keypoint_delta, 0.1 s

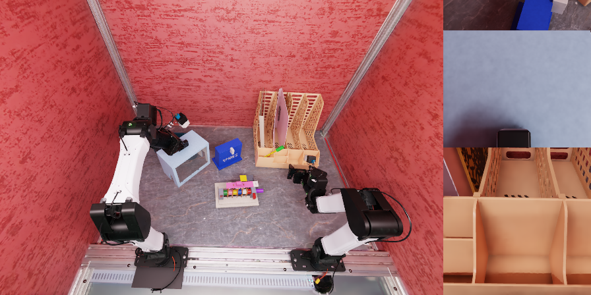R 403 773 515, 7 33 94, 100 -1 -7, 89. L -148 583 487, 49 75 44, 70 -5 -71, 16. Camera 872, 2 77 63, 100 -2 0

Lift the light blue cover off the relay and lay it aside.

R500500500 L476501491475491543495486517
